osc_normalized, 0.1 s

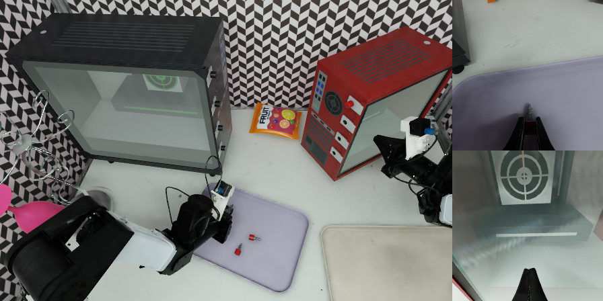R 489 -322 152, 86 51 -11, 51 -86 -2, 0. L 356 66 18, 69 -43 -58, -52 -85 0, 13. Camera 2 -2 725, 62 9 -78, 5 -100 -8

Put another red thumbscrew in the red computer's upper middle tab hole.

[0.000, 0.000, 0.000, 0.000, 0.000, 0.000, 1.00, -0.009, -0.002, 0.057, 0.013, -0.006, -0.008, 1.00]
